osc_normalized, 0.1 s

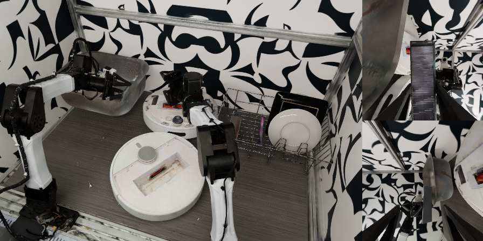R 518 61 265, 55 83 -14, -6 -13 -99, 81. L 478 214 228, 47 -82 -33, 13 -31 94, 44. Camera -285 -271 892, 68 23 -69, 31 -95 0

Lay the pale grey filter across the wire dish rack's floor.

[-0.002, 0.014, 0.003, 0.018, 0.001, 0.007, -0.82, -0.016, -0.056, 0.010, -0.096, 0.002, 0.000, 0.27]
